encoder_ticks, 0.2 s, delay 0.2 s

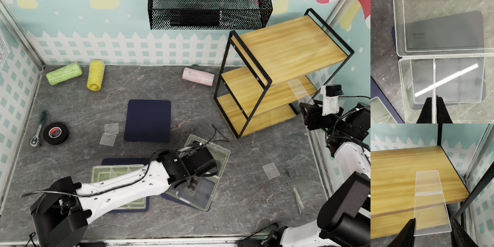R joints -33 96 60 3 -40 -22, 435 -458 181, 89 19 -42, 21 -98 0, 44. L joints -62 109 82 -50 -8 -32, 215 -36 80, 24 -12 -96, -46 -89 -1, 7. Camera -5 -3 863, 47 -5 -88, -2 -100 4
1670,3142,2733,2082,1592,1793,44,1340,3284,2984,1475,1955,1682,7

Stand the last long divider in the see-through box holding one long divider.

1670,3142,2736,2076,1592,1790,0,1336,3280,2978,1478,1953,1651,0
